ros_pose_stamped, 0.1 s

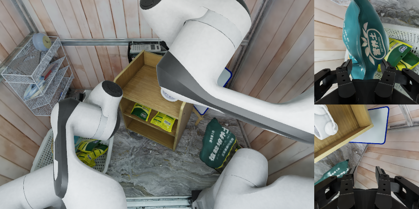R 308 -216 543, 37 -50 -78, 42 -66 62, 36. L 261 280 263, 5 61 -79, 26 -77 -58, 54. Camera -120 -48 890, 63 -2 -78, -2 -100 0
right_pose: {position: {x: 0.3085, y: -0.2158, z: 0.5429}, orientation: {x: 0.904, y: 0.273, z: 0.110, w: 0.311}}
right_gripper: {position: 0.0360}
left_pose: {position: {x: 0.2613, y: 0.2797, z: 0.2629}, orientation: {x: -0.939, y: -0.115, z: -0.065, w: 0.318}}
left_gripper: {position: 0.0539}

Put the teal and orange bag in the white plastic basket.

right_pose: {position: {x: 0.3085, y: -0.2159, z: 0.5429}, orientation: {x: 0.904, y: 0.273, z: 0.111, w: 0.311}}
left_pose: {position: {x: 0.2613, y: 0.2804, z: 0.2566}, orientation: {x: -0.939, y: -0.116, z: -0.065, w: 0.318}}
left_gripper: {position: 0.0173}
